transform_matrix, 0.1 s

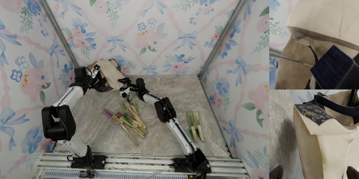R 541 165 107, 25 97 2, 10 -4 99, 92. L 524 352 232, 88 6 -48, -28 -76 -59, 7. Camera -94 2 850, 62 4 -78, 3 -100 -3
right matrix: -0.964 0.100 0.247 0.541 0.244 -0.042 0.969 0.165 0.107 0.994 0.016 0.107; gripper: 0.092
left matrix: 0.396 -0.277 0.876 0.524 -0.653 -0.755 0.056 0.352 0.646 -0.594 -0.480 0.232; gripper: 0.007

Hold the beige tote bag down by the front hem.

right matrix: -0.967 0.041 0.252 0.542 0.248 -0.082 0.965 0.162 0.061 0.996 0.069 0.132
left matrix: 0.406 -0.279 0.870 0.522 -0.644 -0.763 0.055 0.351 0.648 -0.583 -0.489 0.230; gripper: 0.000
